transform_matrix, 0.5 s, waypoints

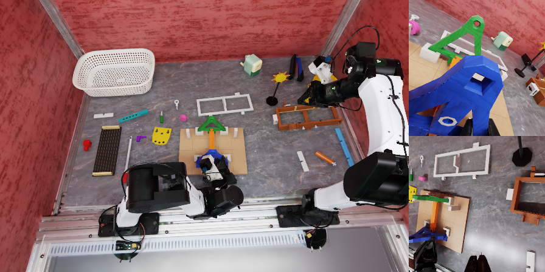R 306 -282 242, 36 44 -82, 11 -89 -43, 0. L 197 -24 61, 98 -14 -14, -5 -87 50, 12. Camera -133 34 831, 49 0 -87, -5 -100 -2
right matrix: 0.925 0.113 0.364 0.306 -0.064 -0.895 0.442 -0.282 0.375 -0.432 -0.820 0.242; gripper: 0.000
left matrix: 0.196 -0.055 0.979 0.197 0.479 -0.866 -0.144 -0.024 0.856 0.497 -0.143 0.061; gripper: 0.012

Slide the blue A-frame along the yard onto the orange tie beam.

left matrix: 0.199 -0.059 0.978 0.203 0.487 -0.861 -0.151 -0.025 0.851 0.506 -0.142 0.061; gripper: 0.000
